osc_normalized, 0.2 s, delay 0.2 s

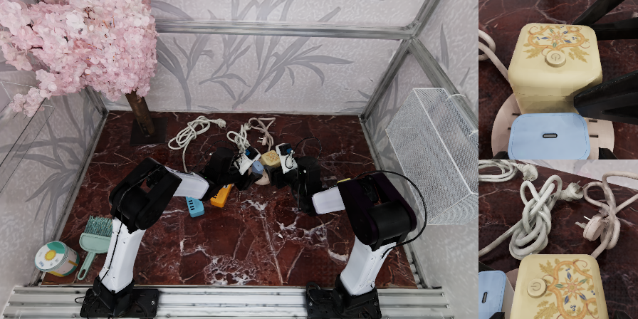R 430 -142 79, 79 45 -41, 49 -87 -1, 68. L 416 -69 55, 48 -75 -46, -84 -54 2, 55. Camera -94 1 854, 57 -2 -82, 0 -100 2

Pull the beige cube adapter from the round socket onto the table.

[0.032, 0.019, -0.011, 0.000, 0.000, 0.000, -0.47, 0.010, -0.015, -0.021, 0.001, 0.004, 0.001, -0.19]
